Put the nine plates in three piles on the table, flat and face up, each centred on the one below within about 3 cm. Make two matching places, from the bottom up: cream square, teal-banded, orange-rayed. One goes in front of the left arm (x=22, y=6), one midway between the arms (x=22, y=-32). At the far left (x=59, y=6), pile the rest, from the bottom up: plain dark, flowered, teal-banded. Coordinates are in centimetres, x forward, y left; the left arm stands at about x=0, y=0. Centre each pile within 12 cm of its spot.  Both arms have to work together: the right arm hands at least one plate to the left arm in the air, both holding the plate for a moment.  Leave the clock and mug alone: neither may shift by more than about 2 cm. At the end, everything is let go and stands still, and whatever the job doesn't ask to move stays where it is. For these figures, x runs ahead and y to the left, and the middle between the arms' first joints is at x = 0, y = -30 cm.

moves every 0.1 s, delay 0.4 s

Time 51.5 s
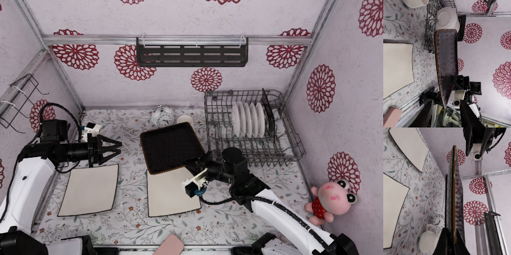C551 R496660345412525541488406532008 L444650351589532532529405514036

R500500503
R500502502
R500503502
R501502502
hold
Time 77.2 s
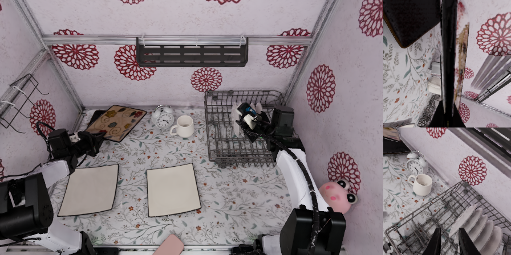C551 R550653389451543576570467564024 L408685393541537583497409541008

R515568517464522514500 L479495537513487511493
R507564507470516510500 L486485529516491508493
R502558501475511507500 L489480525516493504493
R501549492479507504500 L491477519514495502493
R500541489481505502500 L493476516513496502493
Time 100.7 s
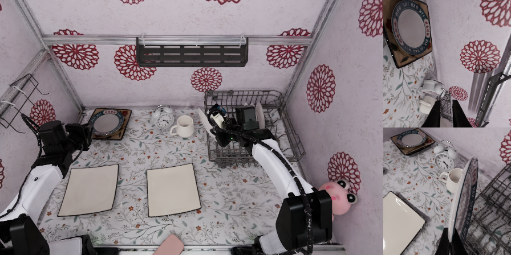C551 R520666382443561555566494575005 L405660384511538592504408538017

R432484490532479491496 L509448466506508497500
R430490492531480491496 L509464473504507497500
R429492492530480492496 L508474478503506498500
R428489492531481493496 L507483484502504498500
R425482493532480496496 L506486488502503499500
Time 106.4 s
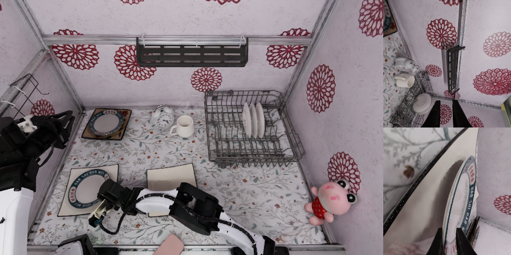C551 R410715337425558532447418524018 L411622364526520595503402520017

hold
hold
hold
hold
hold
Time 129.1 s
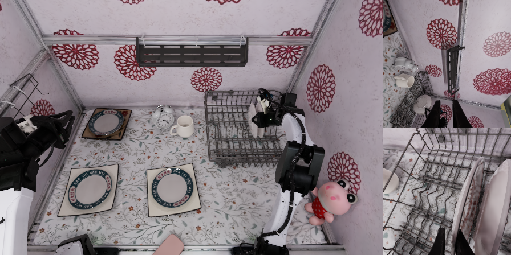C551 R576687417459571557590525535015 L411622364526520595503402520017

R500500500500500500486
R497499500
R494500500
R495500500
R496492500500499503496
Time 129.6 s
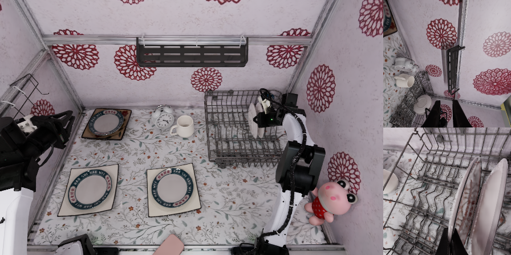C551 R577687417459571558591524534005 L411622364526520595503402520017

R497484500500499505496
R495470500500499506496
R494457499502499507496
R491443496506499506496
R490435495510499505496
R488432485515499503496
R485422475521498501496
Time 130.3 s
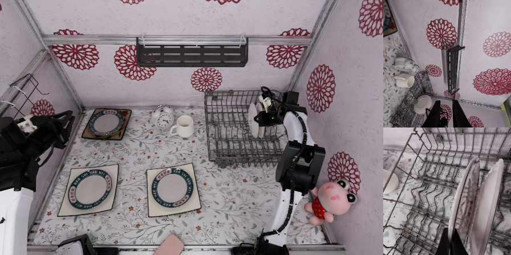C551 R577686417459572556591526533005 L411622364526520595503402520017

R478415461527497498496
R476413456532496495496
R464426458533492490496
R453440462532488487496
R441459469529482484496
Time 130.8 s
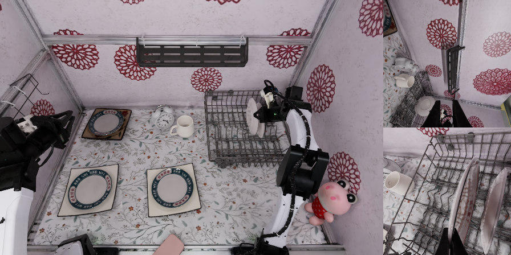C551 R572672411454567558588530535005 L411622364526520595503402520017

R438473474527480481496
R440483479526480480496
R443488482526482479496
R444489484527482480496
R444488485528482480496
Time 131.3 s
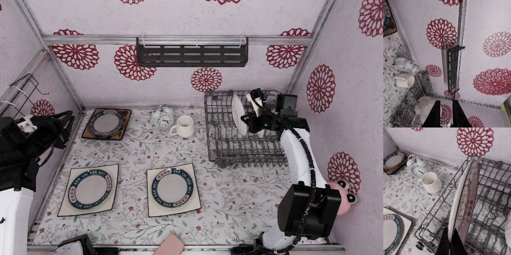C551 R550656390446556563580513558005 L411622364526520595503402520017

R444487487528482482496
R443488489529482483496
R443489490529483484496
R442493492529483485496
R440499494528484486496
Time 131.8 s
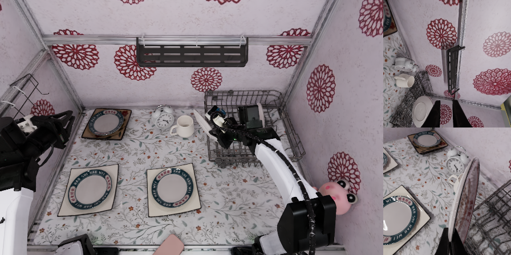C551 R519662377436560549554489584005 L411622364526520595503402520017

R439502497527484487496
R437499498528485488496
R435491500529484490496
R432485501531484493496
R431483502531484495496
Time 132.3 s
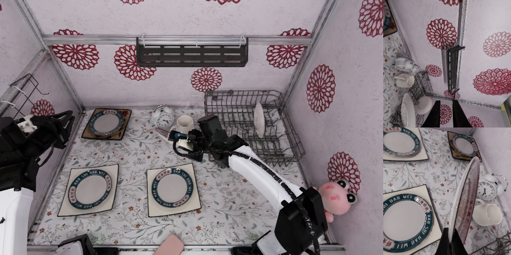C551 R490668363433565536516465592005 L411622364526520595503402520017

R430487500531484496496
R430491499530484496496
R429493498530484497496
R429494498530485498496
R430496498530485499496
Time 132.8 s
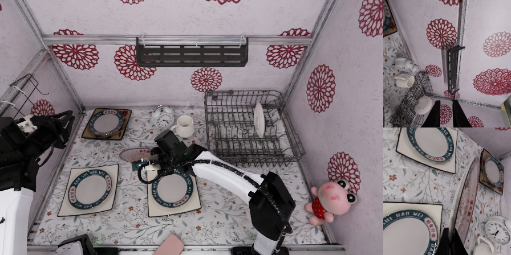C551 R461678351435572526477450583005 L411622364526520595503402520017

R430499497529485500496
R436505499528486501496
R441510500526488502496
R456512507523492503496
R465510513520496505496
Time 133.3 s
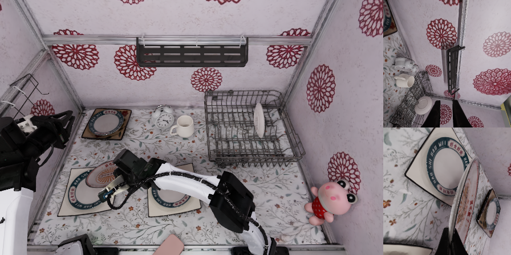C551 R432688339436573521447437558005 L411622364526520595503402520017

R477499520517500508496
R482488525514503510496
R487481526512505510496
R490481524510506509496
R492480524509506509496
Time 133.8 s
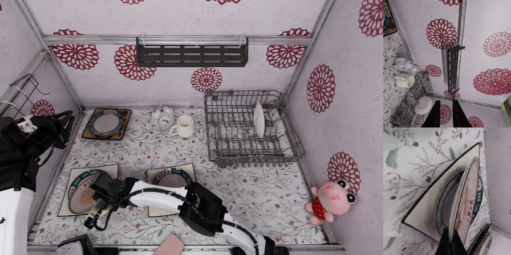C551 R415705329437575518432435532005 L411622364526520595503402520017

R493480524508506509496
R493480523508507509496
R493481522508507508496
R494482520507506507496
R495483517505505506496
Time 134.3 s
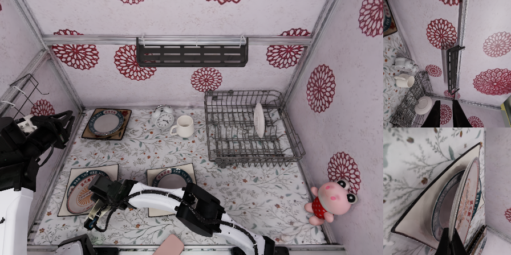C551 R413706330435573520432432528005 L411622364526520595503402520017

R496486513504503505496
R497489509502502504496
R497491504501501503496
R498493499
R498495497
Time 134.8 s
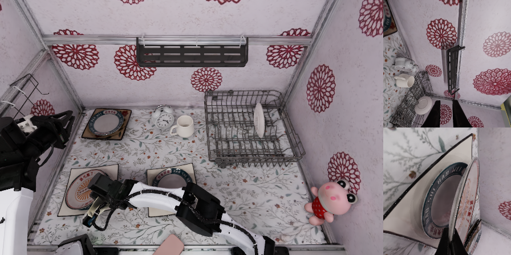C551 R411704333433570526436428527005 L411622364526520595503402520017

R499496497
R499496497
R499496497
R499496497
R499496498
R499496499
R500496499
R500496499
R500496500
R500497500
R500496500
R500496499
R500497500
R500497500
R500497500
R499504499
R499510498
R498520498
R498530498501500501496
R499535498
R500538498
R500531498
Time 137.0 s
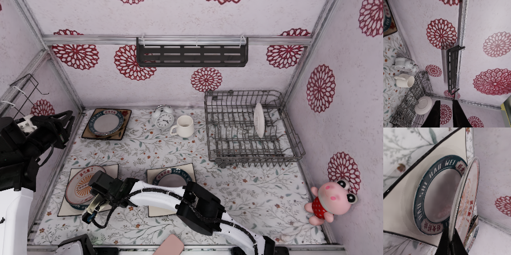C551 R411702336432567529439426527005 L411622364526520595503402520017

R500528499
R501529500499500498514
R502530499499500497514
R503531499499500496511
R506535499498500494500
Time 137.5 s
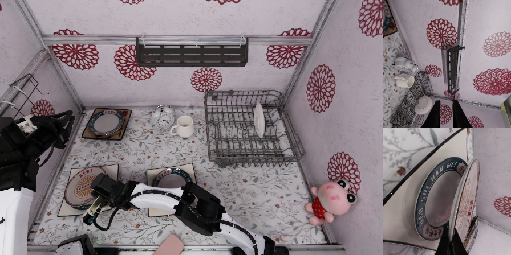C551 R410705336429564529441423526005 L411622364526520595503402520017

R507536498498500493500
R507534498498500493500
R506527498498500494500
R504513499499500497500
hold
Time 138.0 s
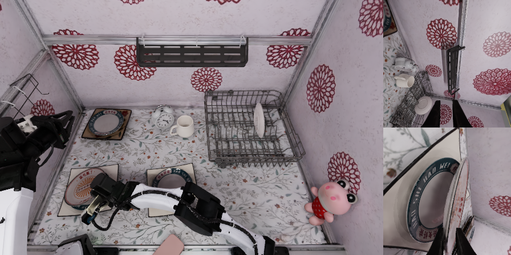C551 R409703336427561530444421525017 L411622364526520595503402520017

R500496500
R500496500
R500496500
R500496500
R500496500
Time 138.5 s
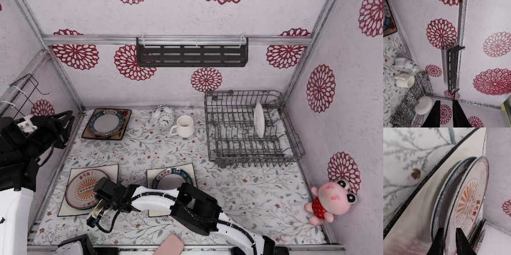C551 R411713336431566529439425527017 L411622364526520595503402520017

R500496500
R500496500
R500496500
R500496500
R506495498
R511493495
R519494492
R522493490
R520483491
R517473494500501502500
R520460501498504503500
R528454508495508503500
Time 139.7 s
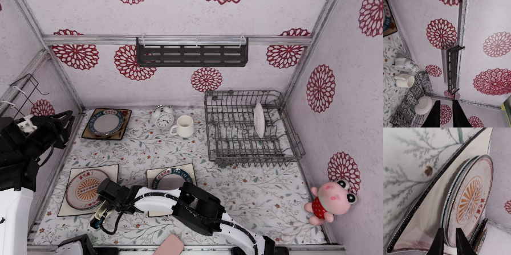C551 R415714334432567529438426527017 L411622364526520595503402520017

R546457517490514502500
R562463526485518502500
R576474534481522501500
R579481535479524502500
R579487531478524503500
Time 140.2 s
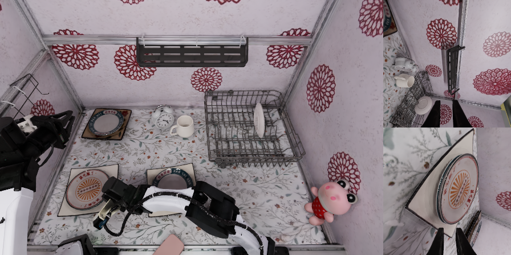C551 R422701332430565530442424530017 L411622364526520595503402520017

R578491527477523505500
R578493525477523506500
R577493525477524507500
R576493524477524507505
R575495522477523508505
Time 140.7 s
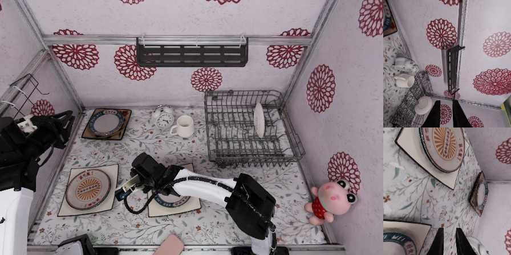C551 R451686347436566539461428558017 L411622364526520595503402520017

R576497520478523509500
R576500518478523509500
R575500517478523510500
R573499517478523511500
R573500516479523512500
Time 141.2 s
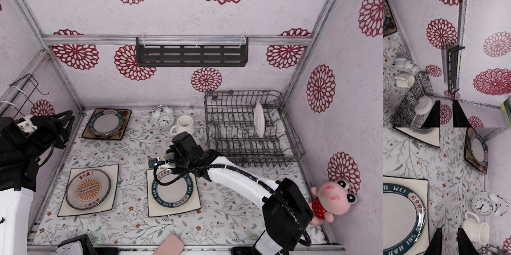C551 R479679360442567545490439579022 L411622364526520595503402520017

R571499515480523513500
R569495515482522514500
R567490517483522515500
R567487519485523516500
R566491520484523517500
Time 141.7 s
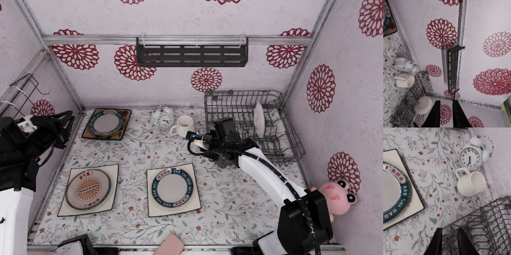C551 R515675374451570552532459585022 L411622364526520595503402520017

R566500520483523517500
R566505520482523518500
R566506522484524519500
R565505523485524519500
R561509526486523519500
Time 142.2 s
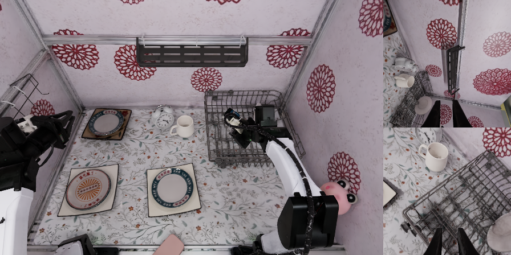C551 R547668385460569560567477571022 L411622364526520595503402520017

R556513528487523519500
R541521528489519518500
R528527528490515516500
R511527522492509512500
R503523518495505509500
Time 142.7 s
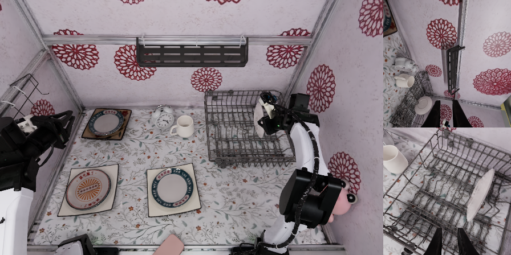C551 R578666397470571564590498544022 L411622364526520595503402520017

R498516510497503506500
R497509507498501505500
R497507505499500504500
R497508503498499503500
R497509503498499503500
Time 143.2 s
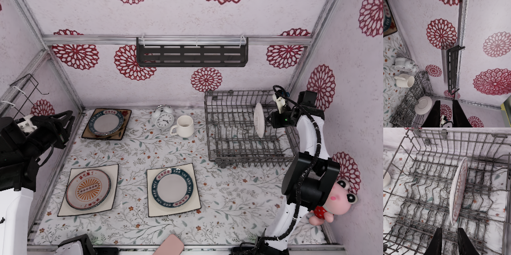C551 R588674406472572563595513527022 L411622364526520595503402520017

R497509503498499503500
R497508502498498503500
R497505502
R497501500
R498499499
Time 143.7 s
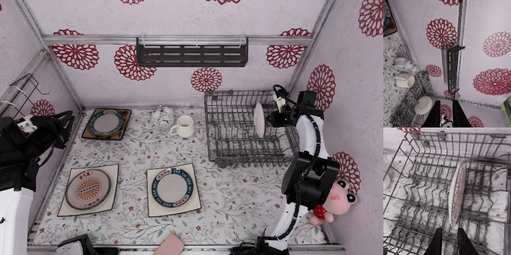C551 R588674407473572564596514525022 L411622364526520595503402520017

R499500498
R499500498
hold
hold
hold
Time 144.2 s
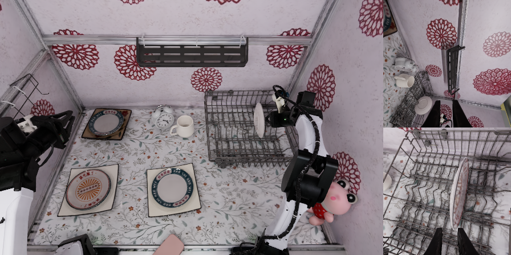C551 R588675408470572563595517526022 L411622364526520595503402520017

hold
R499506505
R497512510
R494519517
R492526523500500501500
R494523522
R497517520501501501500
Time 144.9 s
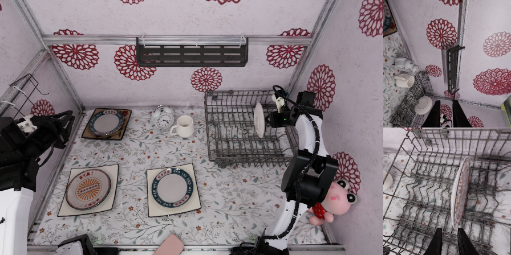C551 R587676408469572562595518526022 L411622364526520595503402520017

R500509516502499503500
R499513515500496506500
R498515511499495507493
R497515505498494508493
R498508499498496506495
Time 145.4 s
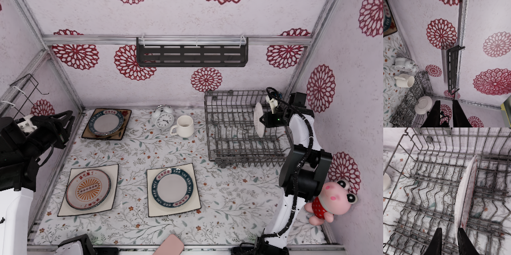C551 R584682413467572561594519529022 L411622364526520595503402520017

R498501498500497504500
R498500498500498503500
hold
hold
R498501499
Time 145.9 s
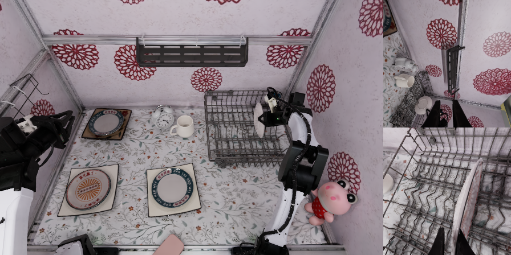C551 R583686417460570559591525533015 L411622364526520595503402520017

hold
hold
hold
hold
hold
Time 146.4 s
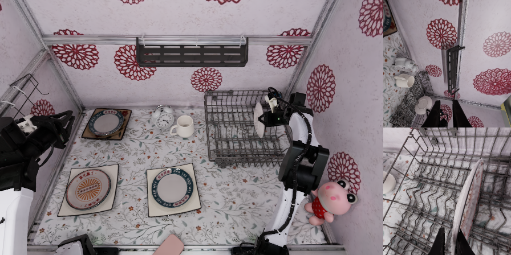C551 R583686417458569559591526534015 L411622364526520595503402520017

R501501500499501500485
R501501500499501500485
R498500500
R495500500
R496500500
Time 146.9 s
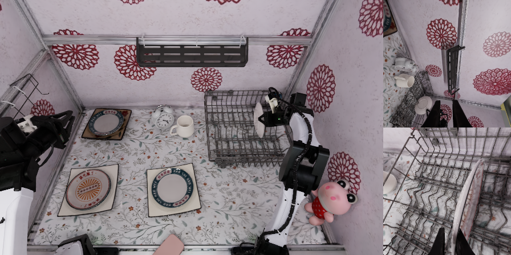C551 R584686417458569559590527534010 L411622364526520595503402520017

R497493501500498502497
R499485501500499504497
R498472500501499506497
R497458499502498507497
R493442495506498507497
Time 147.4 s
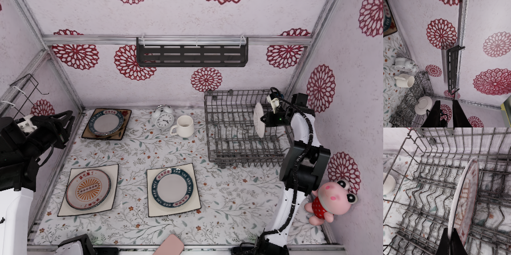C551 R585686417458569559591528532004 L411622364526520595503402520017

R490432494510498506497
R489433485516499503497
R487426476521500501497
R480416463527499498497
R476410458531498495497
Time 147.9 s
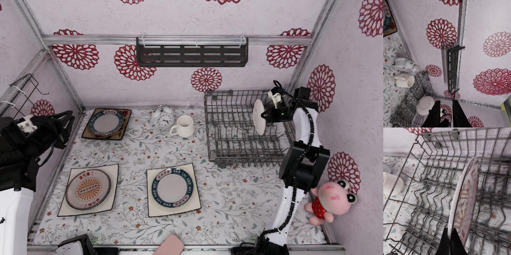C551 R584679417454569556589532533004 L411622364526520595503402520017

R469422459535491488497
R464437460537485484497
R460461464536478480497
R459477467535474478497
R460486471535472476497
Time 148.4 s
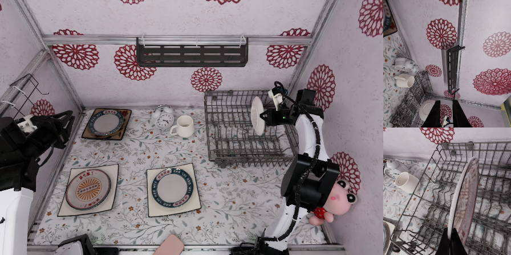C551 R575664402453562563588528539004 L411622364526520595503402520017

R460489472536471476497
R459489472537470476497
R458488472538469477497
R458490472539468477497
R458493472539468478497
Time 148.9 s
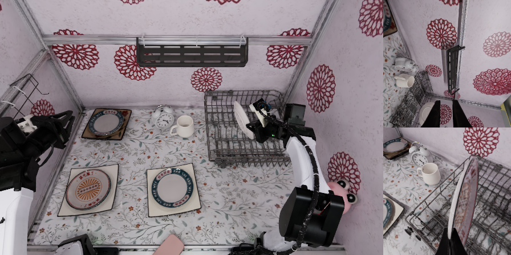C551 R556662385444555562573498568004 L411622364526520595503402520017

R459496472538469479497
R460498473538469481497
R461500473537469481497
R462502475537470482497
R463506475537471482497
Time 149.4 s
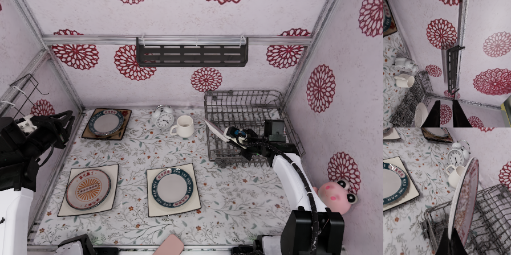C551 R537669370433554550533462586004 L411622364526520595503402520017

R464509476536472483497
R465514478535472483497
R465517480535473484497
R468523483533475486497
R470528486531476487497
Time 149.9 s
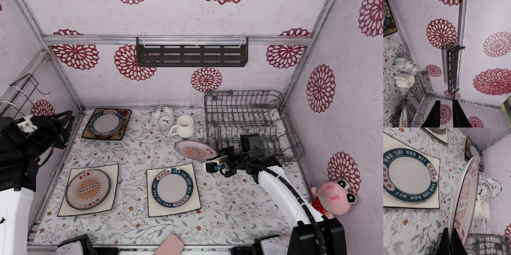C551 R518678354424557532483436575004 L411622364526520595503402520017

R478530496526483490497
R484530504523489494497
R492520513519496498497
R496510518516500502497
R496496521515502504497
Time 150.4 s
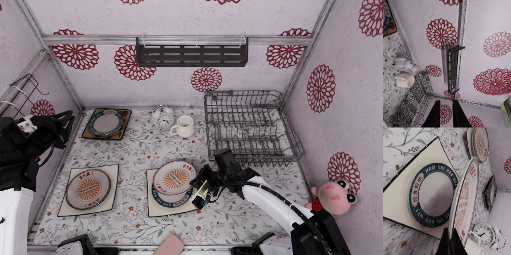C551 R503690339426565516445428543004 L411622364526520595503402520017

R496488521513503505497
R497486519511504505497
R498487516509504505497
R499488515509504504497
R499489515508504504497
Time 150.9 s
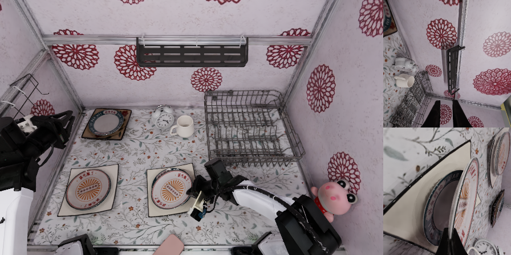C551 R500704335430570513434430526004 L411622364526520595503402520017

R499489513507503504497
R499490510506503504497
R499491507504502503497
R500493505502502502497
R500495504
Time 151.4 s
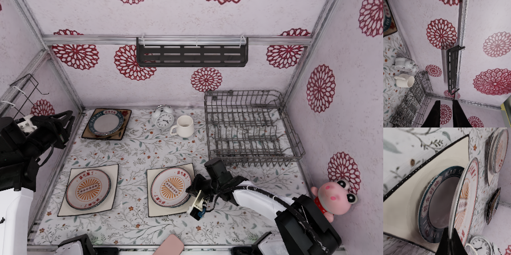C551 R499703337429569516435428523004 L411622364526520595503402520017

R500497502
R500498501
R500498501
hold
R500505500500501500497
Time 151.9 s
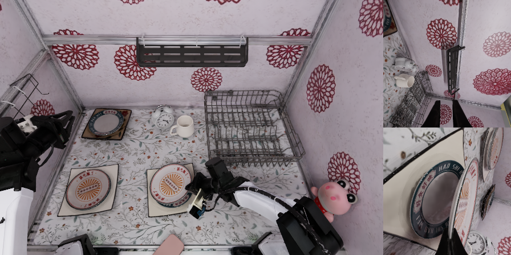C551 R499701339428566520437425521004 L411622364526520595503402520017

R501512499500503500497
R501521498500504499497
R502531496499504498497
R501530497499503498497
R500526498
R499516499
R498509499
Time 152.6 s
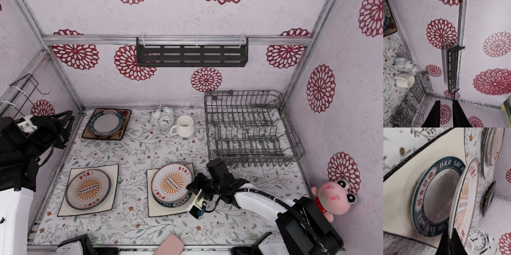C551 R500704340428566524439425523004 L411622364526520595503402520017

R499509497500500499515
R499510496499499499515
R500511495498499498512
R502514493497499497500
R503514492496499497500
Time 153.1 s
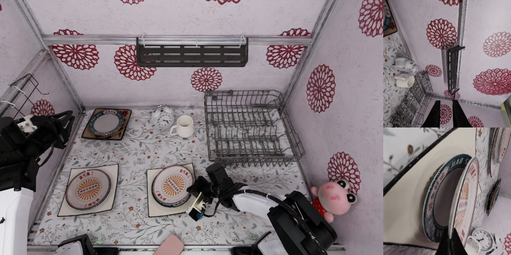C551 R500708340429565526439424524005 L411622364526520595503402520017

R503512494497500497500
R502507496
R502504498
R502502499
R502502500
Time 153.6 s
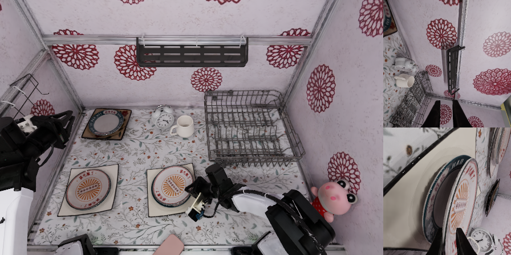C551 R499709340429565526439424523018 L411622364526520595503402520017

R502502500
R501502500
R501502499
hold
hold
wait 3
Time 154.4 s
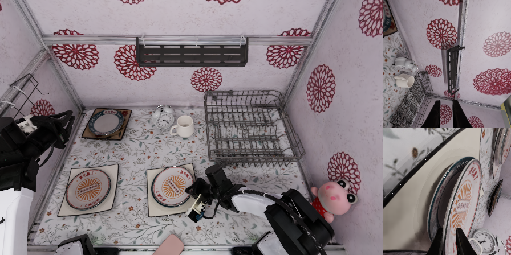C551 R500711339430566525438425524018 L411622364526520595503402520017

R508502497
R517504494
R526495492
R528480491501499502500
R523459495501500503500
R519453494498501501500
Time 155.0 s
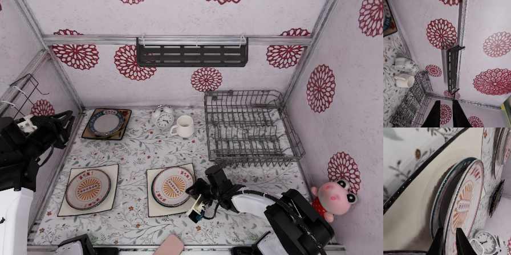C551 R501712338431568525437426526018 L411622364526520595503402520017

R516453495496503500500
R515453498496505499500
R514467496494504498500
R513479494493504498500
R510492494493502498500
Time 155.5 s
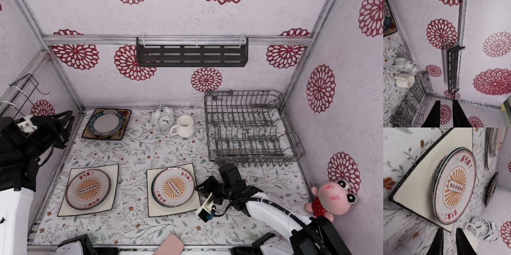C551 R510700338430564531441423525018 L411622364526520595503402520017

R507497494495501499500
R504497496
R502494498
R501493500
R501492500
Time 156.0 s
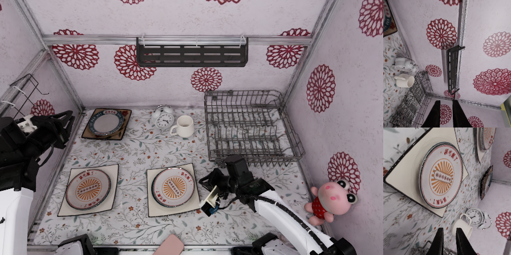C551 R513689339432566532441425530018 L411622364526520595503402520017

R500492500
R499493500
R499497500
hold
hold
